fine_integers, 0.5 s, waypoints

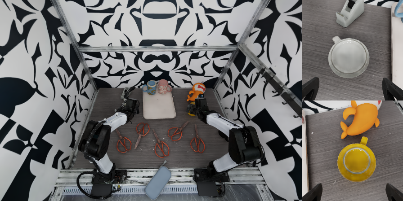R 422 -278 125, 71 -16 -69, -22 -98 -1, 94. L 430 220 110, 71 16 -69, 22 -98 0, 94. Camera -126 69 901, 63 -2 -78, -1 -100 1
42162,-27772,12511,27936,-3155,12082,9380,43048,22006,10978,-27927,-3119,-12055,9380

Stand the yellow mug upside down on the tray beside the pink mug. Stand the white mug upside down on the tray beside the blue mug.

47014,-29232,7375,28004,-3175,11973,9380,47760,23291,6189,-28018,-2949,-11919,9380
